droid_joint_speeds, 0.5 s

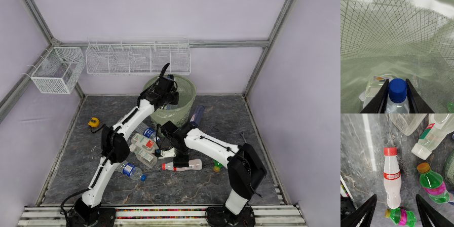R joints 43 97 74 -64 2 -49, 232 -86 97, 6 2 -100, 100 4 6, 80. L joints -36 143 146 -41 -5 -18, 549 -68 194, 68 -38 -63, -34 -92 20, 30. Camera -121 -40 885, 62 0 -78, -1 -100 0

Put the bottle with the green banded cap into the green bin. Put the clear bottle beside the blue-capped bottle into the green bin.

[0.00, 0.00, 0.00, 0.01, 0.00, 0.01, 0.13, 0.00, -0.01, -0.05, 0.04, 0.00, -0.01, 0.43]
